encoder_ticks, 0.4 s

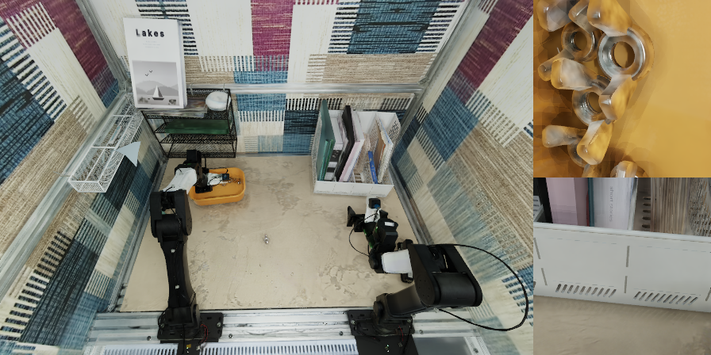R joints -2 86 13 60 -1 -3, 368 -316 98, 97 -2 -26, -1 -100 4, 89. L joints 4 132 106 -37 8 87, 550 317 28, 43 -11 -90, -90 -12 -41, 5. Camera -104 64 904, 62 -1 -79, -2 -100 0
2020,3031,2199,2726,2033,2019,89,2089,3554,3250,1627,2142,3032,5

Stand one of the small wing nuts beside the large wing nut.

2020,3031,2199,2726,2033,2019,89,2079,3405,3175,1646,2144,2974,0
